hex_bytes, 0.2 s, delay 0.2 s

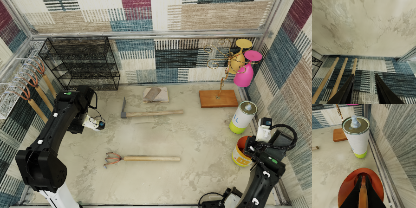R 379 737 352, 19 66 73, 97 0 -25, 9. L -405 715 419, -48 88 6, -1 7 -100, 45. Camera 906, -4 80 60, 100 5 0

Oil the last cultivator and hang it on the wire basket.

8068027FC800800800FFF9268858377F09387FE84E
